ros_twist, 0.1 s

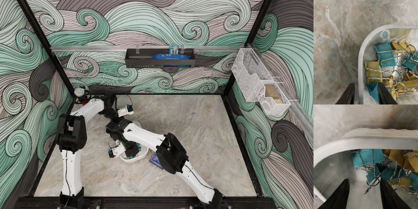R 262 76 57, 7 -8 -99, 92 39 3, 44. L 434 144 65, 1 -48 -88, -93 -32 16, 36. Camera -134 -60 893, 66 0 -75, 0 -100 0

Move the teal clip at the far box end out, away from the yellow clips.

right_twist: {linear: {x: 0.014, y: 0.021, z: -0.006}, angular: {x: 0.07, y: -0.05, z: 0.00}}
right_gripper: {position: 0.043}
left_twist: {linear: {x: -0.005, y: -0.005, z: -0.025}, angular: {x: 0.00, y: 0.00, z: 0.00}}
left_gripper: {position: 0.036}
